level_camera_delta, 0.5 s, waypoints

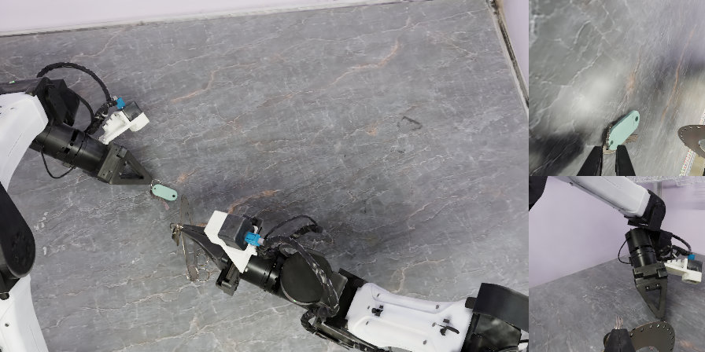R -105 574 114, -91 1 41, 41 12 91, 2. L -227 715 243, 71 67 -20, 58 -72 -37, 9. Camera 741, 0 94 33, 100 0 0

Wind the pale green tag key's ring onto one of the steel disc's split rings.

R500500500500500500498 L505508498497501499499
